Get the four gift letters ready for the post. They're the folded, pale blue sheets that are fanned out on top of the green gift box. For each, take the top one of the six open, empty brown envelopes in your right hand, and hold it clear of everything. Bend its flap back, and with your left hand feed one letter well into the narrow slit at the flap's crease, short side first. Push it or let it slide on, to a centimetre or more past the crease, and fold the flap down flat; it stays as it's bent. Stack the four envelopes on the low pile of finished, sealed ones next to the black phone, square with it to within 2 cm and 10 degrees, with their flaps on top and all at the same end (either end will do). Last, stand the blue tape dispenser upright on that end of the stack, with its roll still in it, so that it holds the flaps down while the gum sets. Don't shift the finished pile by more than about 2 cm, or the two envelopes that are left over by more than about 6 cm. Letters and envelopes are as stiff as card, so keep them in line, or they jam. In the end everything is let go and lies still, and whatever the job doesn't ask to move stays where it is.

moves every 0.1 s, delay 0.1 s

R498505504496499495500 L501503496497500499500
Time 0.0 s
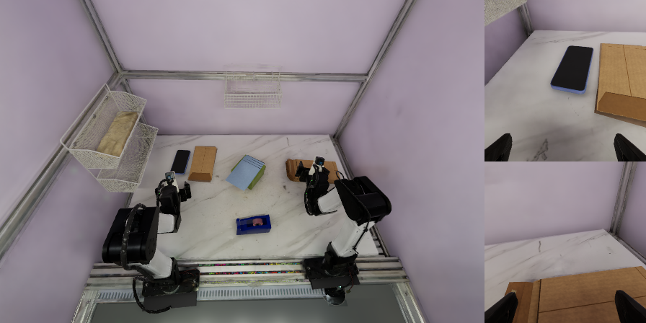C553 R589687400517515597598503482092 L429697372476539589597507523093

R496510508492497491500 L502505492494500498500
R494508520488494484492 L507496488494500493500
R491503532486492479492 L512484487496500488500
R492492543484490473478 L523471488500501479500
R494486548482489469481 L532466489501503471500
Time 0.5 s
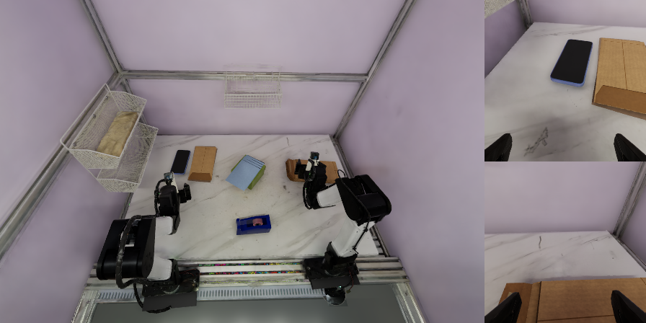C553 R587687407515521597599489488081 L431694369478544587597502523093

R500489546478488466472 L541466492501504463500
R504495542474487465481 L547467494501504457500
R507513534468485464473 L554472495500505453500
R509529528463483465482 L558476495499506451500
R511545519459481466473 L562476496500506450500
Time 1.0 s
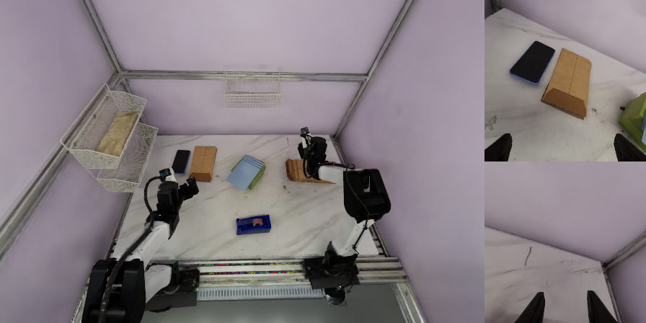C553 R588676430512536592586449509032 L449680365506544590586453517093

R512552513457479468481 L564473498502506450500
R513552504458477471477 L564472500504507450500
R513549498458475474486 L562471501506506449500
R513543489460474478500 L556479501506506451500
R513539483461473481500 L552487499505506453500
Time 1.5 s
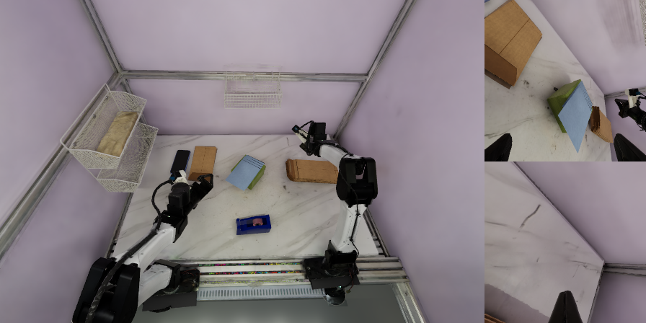C553 R594689438510569572557437552000 L473676363537533587548413512093

R512536474461472485500 L545490500505505459500
R511535468461471487500 L540488501506504463500
R511531463462470490500 L534490502507503471500
R511527459463470493500 L528494502506502477500
R509522460467473496500 L519495502506501485500
